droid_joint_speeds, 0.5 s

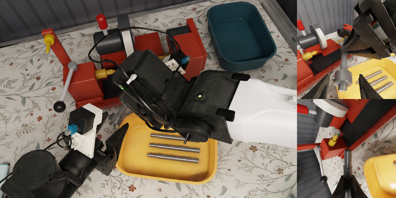R joints 48 91 70 -25 16 92, 319 -3 179, 63 33 -70, -50 -53 -69, 12. L joints -42 67 22 31 1 0, 269 53 172, 70 -67 -25, -69 -72 0, 51. Camera 61 -12 625, 48 -4 -88, -22 -97 -8

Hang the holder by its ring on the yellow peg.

[0.00, 0.00, 0.00, 0.00, 0.00, 0.00, 1.00, 0.01, 0.00, 0.00, 0.00, 0.01, 0.00, 0.49]
